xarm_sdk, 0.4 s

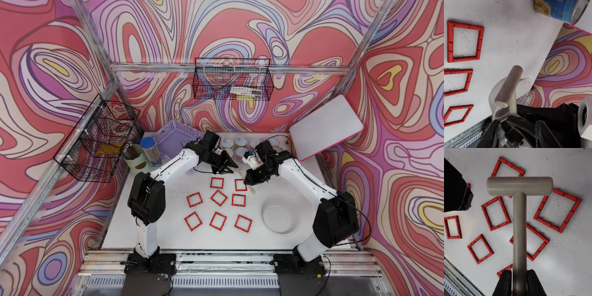R 305 -104 149, 9 46 -88, 42 -82 -39, 12. L 355 -39 180, -1 -77 -63, 34 -60 73, 33. Camera -101 17 896, 63 0 -78, 0 -100 1
right.set_servo_cartesian([304.9, -104.1, 149.4, -156.3, -15.8, 20.5])
right.set_gripper_position(108)
left.set_servo_cartesian([354.8, -38.8, 179.8, 131.2, 15.5, 12.3])
left.set_gripper_position(303)

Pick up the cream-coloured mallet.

right.set_servo_cartesian([303.9, -100.5, 157.7, -154.8, -16.4, 21.1])
right.set_gripper_position(0)
left.set_servo_cartesian([354.0, -43.5, 173.5, 130.4, 16.2, 11.3])
left.set_gripper_position(308)
